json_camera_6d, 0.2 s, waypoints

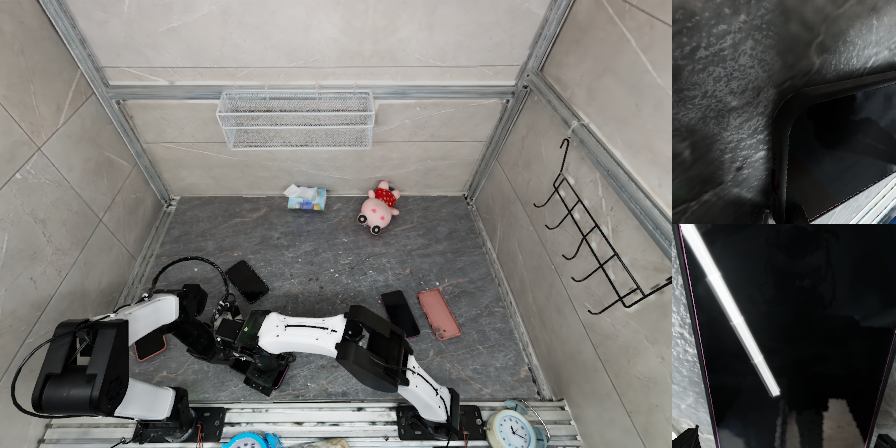R -155 374 809, 0 67 74, 40 -68 61, 80. L -285 357 835, 47 73 50, 79 -10 -60, 13. Camera 888, 0 -64 -77
{"right": {"position": [-0.155, 0.374, 0.809], "rotation": [-0.916, -0.299, 0.269, 0.402, -0.679, 0.614], "gripper": 0.080}, "left": {"position": [-0.285, 0.357, 0.835], "rotation": [0.389, -0.679, 0.623, 0.795, -0.095, -0.600], "gripper": 0.013}}

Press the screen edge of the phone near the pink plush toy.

{"right": {"position": [-0.153, 0.373, 0.811], "rotation": [-0.909, -0.312, 0.278, 0.418, -0.668, 0.616], "gripper": 0.080}, "left": {"position": [-0.285, 0.358, 0.834], "rotation": [0.384, -0.702, 0.600, 0.782, -0.098, -0.616], "gripper": 0.013}}
